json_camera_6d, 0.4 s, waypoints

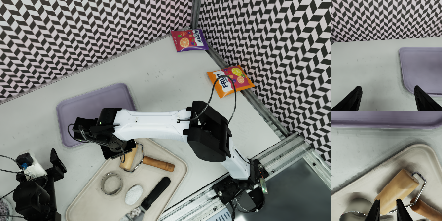R -153 137 757, -4 39 92, 91 -36 20, 23. L -406 153 717, -41 -66 63, 91 -37 20, 75. Camera 804, -1 -47 -88
{"right": {"position": [-0.153, 0.137, 0.757], "rotation": [-0.404, -0.848, 0.344, 0.914, -0.356, 0.197], "gripper": 0.023}, "left": {"position": [-0.406, 0.153, 0.717], "rotation": [-0.104, -0.654, -0.749, 0.908, -0.370, 0.197], "gripper": 0.075}}

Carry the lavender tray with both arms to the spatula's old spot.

{"right": {"position": [-0.162, 0.053, 0.783], "rotation": [-0.475, -0.856, 0.204, 0.862, -0.405, 0.304], "gripper": 0.024}, "left": {"position": [-0.403, 0.144, 0.727], "rotation": [-0.266, -0.655, -0.708, 0.756, -0.597, 0.269], "gripper": 0.059}}
